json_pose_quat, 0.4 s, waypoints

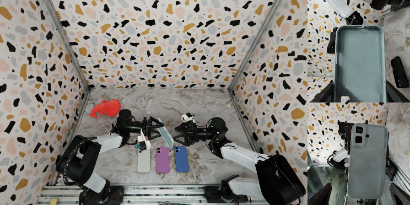R 211 -53 243, -2 100 0, 0 0 -100, 94. L 242 19 227, -12 -99 -2, -11 3 -99, 75. Camera -136 61 893, 64 -1 -77, -1 -100 1
{"right": {"position": [0.211, -0.053, 0.243], "rotation": [0.708, -0.706, -0.006, 0.006], "gripper": 0.094}, "left": {"position": [0.242, 0.019, 0.227], "rotation": [0.081, 0.000, -0.714, 0.696], "gripper": 0.075}}

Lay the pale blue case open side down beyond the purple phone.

{"left": {"position": [0.234, 0.016, 0.244], "rotation": [0.065, -0.065, -0.705, 0.704], "gripper": 0.064}}
